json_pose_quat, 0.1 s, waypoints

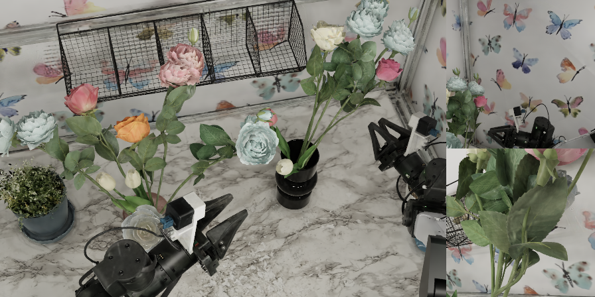R 419 -345 298, 92 35 18, 39 -86 -33, 33. L 115 57 592, 44 -88 19, -89 -45 2, 33. Camera -377 176 1460, 57 -12 -81, -21 -98 0
{"right": {"position": [0.419, -0.345, 0.298], "rotation": [0.266, -0.641, -0.006, -0.720], "gripper": 0.033}, "left": {"position": [0.115, 0.057, 0.592], "rotation": [0.410, 0.547, -0.329, 0.651], "gripper": 0.033}}

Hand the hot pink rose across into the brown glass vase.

{"right": {"rotation": [0.266, -0.642, -0.007, -0.719]}, "left": {"position": [0.109, 0.059, 0.606], "rotation": [0.425, 0.537, -0.337, 0.646], "gripper": 0.032}}
